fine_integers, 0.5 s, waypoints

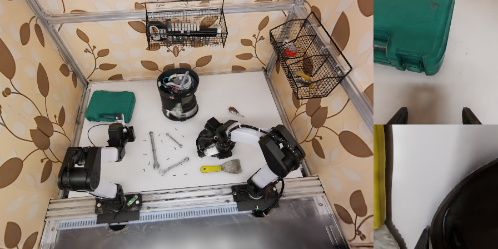R 190 -177 16, 0 0 -100, 98 17 0, 22. L 357 286 49, 82 1 -58, 4 -100 3, 55. Camera -190 -1 956, 52 -2 -86, -8 -100 -2
19040,-17696,1597,20161,24027,-17,2239,35725,28564,4889,27818,740,14391,5520

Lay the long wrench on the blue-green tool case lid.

19030,-20098,7320,20418,23810,114,2446,30498,22432,5021,29053,1511,10680,4250
